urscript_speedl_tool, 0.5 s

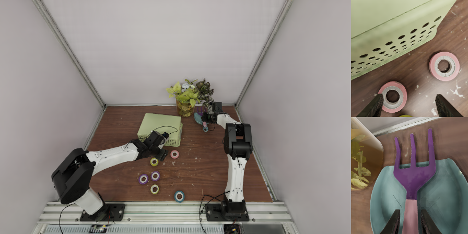R 211 765 638, -26 76 60, 94 33 -1, 28. L -96 743 357, 29 87 39, 81 -1 -58, 72. Camera 796, -1 76 65, 100 1 0

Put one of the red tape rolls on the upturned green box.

speedl(in_tool([0.000, 0.000, 0.000, 0.00, 0.00, 0.00]), a=5) # right
rq_move(181) # right
speedl(in_tool([-0.007, -0.026, -0.006, 0.16, 0.02, -0.28]), a=5) # left
rq_move(68) # left
